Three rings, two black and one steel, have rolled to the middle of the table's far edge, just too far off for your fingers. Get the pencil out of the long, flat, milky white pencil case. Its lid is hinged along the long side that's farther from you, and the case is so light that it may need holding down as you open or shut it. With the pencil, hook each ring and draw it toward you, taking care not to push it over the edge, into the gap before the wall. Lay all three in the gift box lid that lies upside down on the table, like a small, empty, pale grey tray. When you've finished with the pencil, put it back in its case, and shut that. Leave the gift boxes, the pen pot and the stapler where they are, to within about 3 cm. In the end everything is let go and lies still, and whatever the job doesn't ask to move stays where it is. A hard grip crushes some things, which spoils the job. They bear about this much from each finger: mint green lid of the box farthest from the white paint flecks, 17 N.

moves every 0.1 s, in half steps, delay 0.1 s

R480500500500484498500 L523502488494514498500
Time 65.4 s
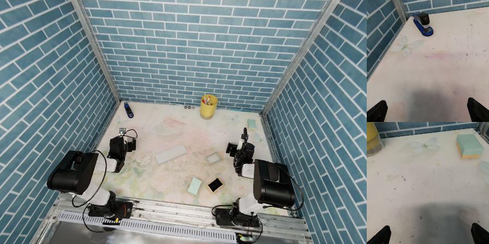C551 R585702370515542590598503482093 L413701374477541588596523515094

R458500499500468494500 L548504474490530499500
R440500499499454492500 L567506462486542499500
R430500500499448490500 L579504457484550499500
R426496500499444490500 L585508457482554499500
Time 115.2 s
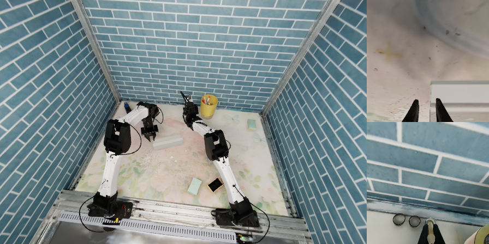C551 R517696452508520598597475498006 L453709378500597477597506524021

L504522506504504498500
L504526504
L502526502
L502518502
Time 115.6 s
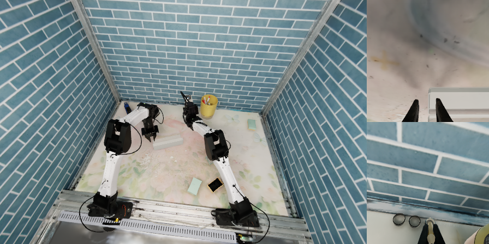C551 R517696452508520598597475498006 L453711379500597478597506524021

L502514502
L502510502
L502510500
L502508500
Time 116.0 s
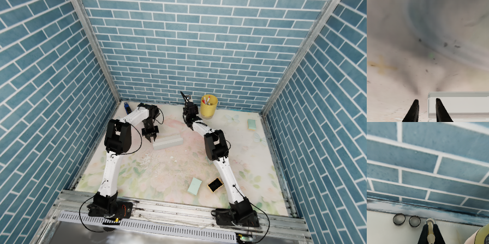C551 R517696452508520598597475498006 L453712379500598478597505524021

L502508500
L502506500
L502504500
hold
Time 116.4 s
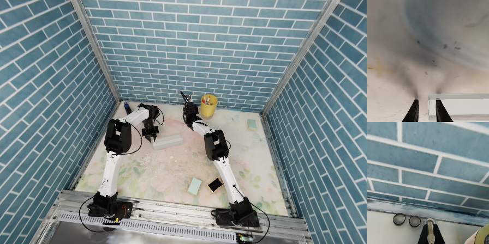C551 R517696452508520598597475498006 L453713379500598478597505523021

hold
hold
L502500500500500500480
L502500500500500500480
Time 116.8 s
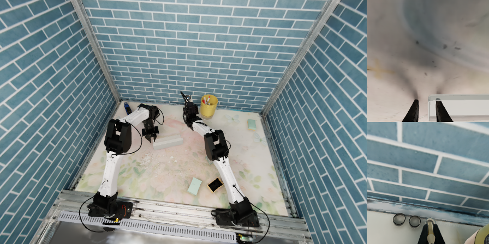C551 R517696452508520598597475498006 L453713379500598478597505523021

L500500500500500500493
hold
hold
hold
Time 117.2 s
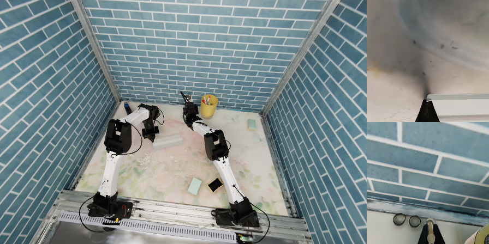C551 R517696452508520598597475498006 L454713379500598479597505522002

L498496504502500502500
L498492506
L499486512510500503499
L499478518514500505499
L499472518525498508499
L500464520533498509499
L499456518545496512499
L499452518551494514500
L497448514555492514500
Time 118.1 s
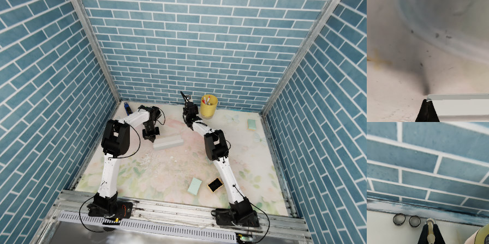C551 R517696452508520598597475498006 L454712378498599486597505522001

L497444516559490513500
L497444516561490513500
L497442516561488513500
L497442516561488513500
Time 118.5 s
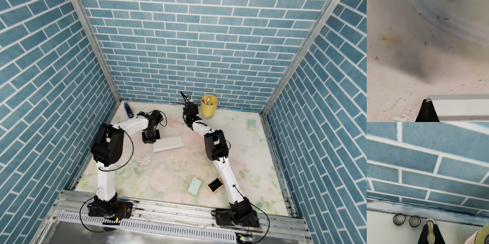C551 R517696452508520598597475498006 L455708373490599510597508523001

L499440516561488511500
L499442512561488511500
L499442510561488511500
L499444508563488511500
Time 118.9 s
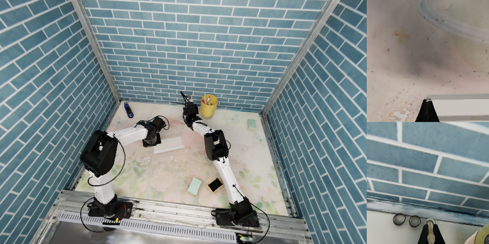C551 R517696452508520598597475498006 L456706369483593532596509526001

L499444508563488511500
L498446504561486511500
L498444504561486511500
L498446500561486511500
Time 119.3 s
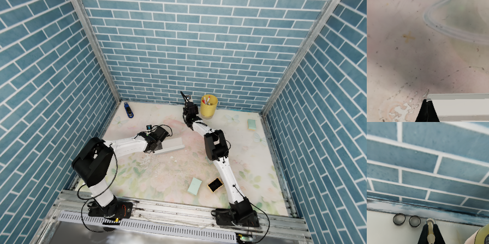C551 R517696452508520598597475498006 L457704365477583550595509529001

L498446496561486511500
L497448492559486513500
L497450490559486513500
L495454488555486514500
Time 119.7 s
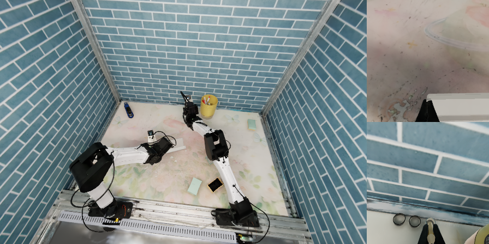C551 R517696452508520598597475498006 L459703361470565570594508533001

L493460489551488512500
L491464491543488509500
L492470499533488505500
L494476502526490504500
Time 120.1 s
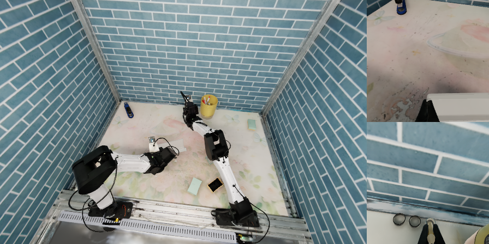C551 R517696452508520598597475498006 L459701358465548581593508536001

L494482500524490502500
L498488496524492502500
L500490494522492502500
L498490496518494501500
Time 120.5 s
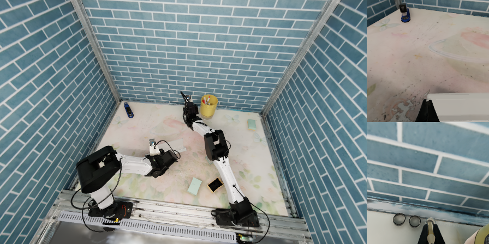C551 R517696452508520598597475498006 L459701357463541583592507538001

L494490498514494501500
L492488501510496501500
L494488502508496501500
L496488502506496502500
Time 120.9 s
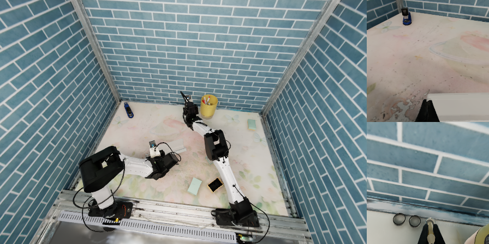C551 R517696452508520598597475498006 L460702356462536585592505539001

L496486504506496502500
L498488502506496502500
L500490502
L502492504
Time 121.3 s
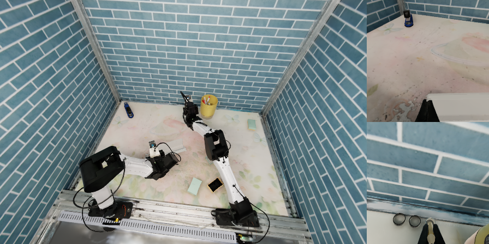C551 R517696452508520598597475498006 L459701356460534585591506540002

L502494504
L504494504
L504494504
L504496504
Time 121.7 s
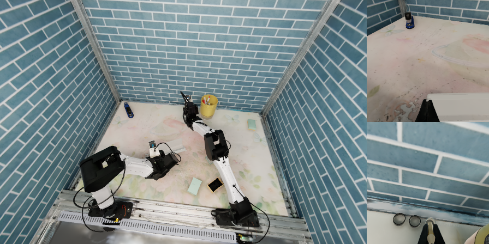C551 R517696452508520598597475498006 L459701356460533585591507541002

hold
hold
hold
hold
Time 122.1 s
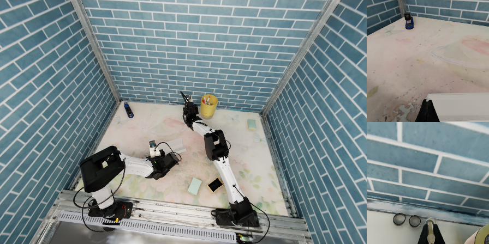C551 R517696452508520598597475498006 L459700357460533585591506541002

hold
hold
hold
hold
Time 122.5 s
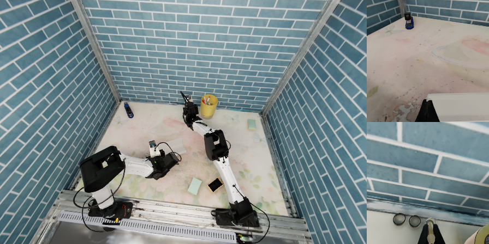C551 R517696452508520598597475498006 L459700357460533585591506541002

hold
hold
hold
hold
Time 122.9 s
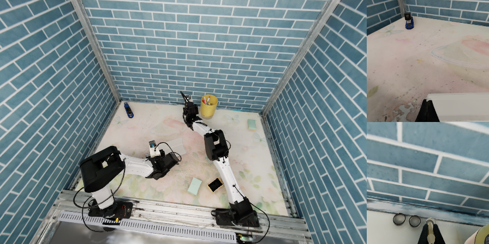C551 R517696452508520598597475498006 L459700357460533585591506541002

hold
hold
hold
hold
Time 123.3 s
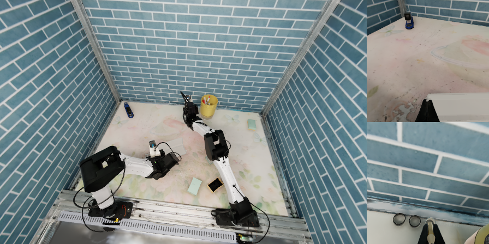C551 R517696452508520598597475498006 L459700357460533585591506541002

L502506500
L504510502
L506514502
L504516502
L502518500
L498514498
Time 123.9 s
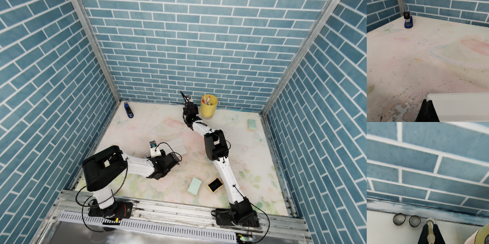C551 R517696452508520598597475498006 L460701357460533585591503541002

L498514496
L498514496494502502500
L498514496494502502500
L498514496494502502500
L498514496494502502500
L498514496494502502499
L498512496494502502500
L498512496494502502499
L498512496494502502500
L498512496494502502500
L498512496
L500512496
L500510496
L498508496
L498508496
L498508498
L498508498
L498508498
L498508496
L500508496
L498508496
L498508498
L498508498
L498508498498502502525
L498508498498502502525
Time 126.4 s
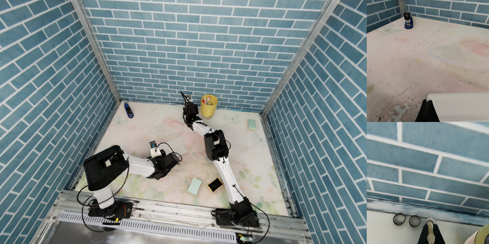C551 R517696452508520598597475498006 L460702357460533586591503541005

L498500498500500502518
L505470510510496497500
L509460513516496495500
L509460513516496495500
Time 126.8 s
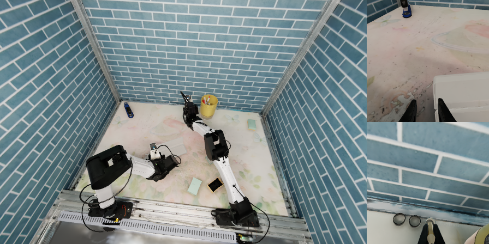C551 R517696452508520598597475498006 L459708355461539584592510539026

L510458495516496495500
L514458481512496495500
L517464464508498497500
L512474455
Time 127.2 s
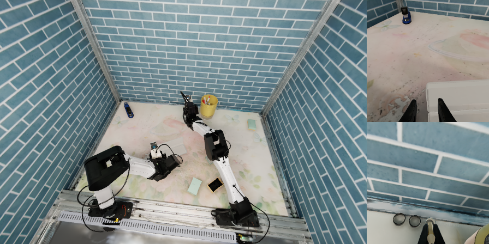C551 R517696452508520598597475498006 L462703355462535585592505539026

L491464459502510502500
L473448466502524504500
L464430473502536502500
L476428480500546502500
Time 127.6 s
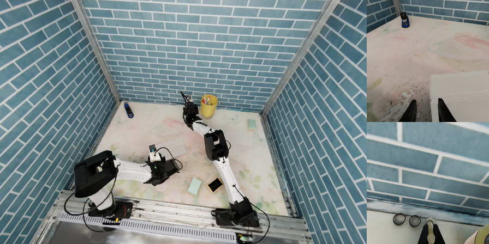C551 R517696452508520598597475498006 L460696348468534588594504533026

L496438494498552502500
L502450504496556506500
L512468529495558508500
L524480546497562508500
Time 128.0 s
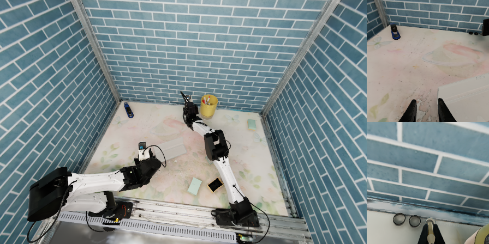C551 R517696452508520598597475498006 L454685347487533593599501513026

L537494565497564508500
L548498572498570506500
L558494578500574502500
L564488577504576498500
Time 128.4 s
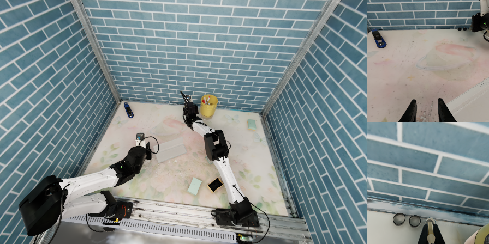C551 R517696452508520598597475498006 L451685358505538592600506493026

L579478578507576493500
L589472579511574489500
L581470556513560489500
L582478549513554489500
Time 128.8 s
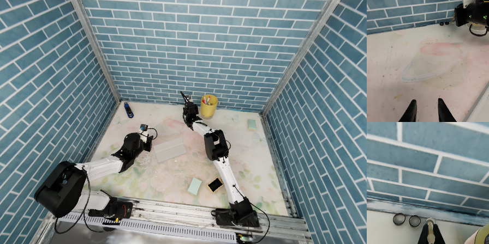C551 R517696452508520598597475498006 L454687370525542587595505470026

L582484549511550491500
L579490558511546491500
L575494560511544491500
L575496556511544491500
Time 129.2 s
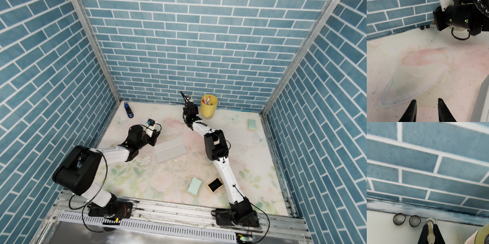C551 R517696452508520598597475498006 L463689379543542580587503451026

L573496556509542491500
L557492539509534493500
L548494528509530493500
L542498523507526493500
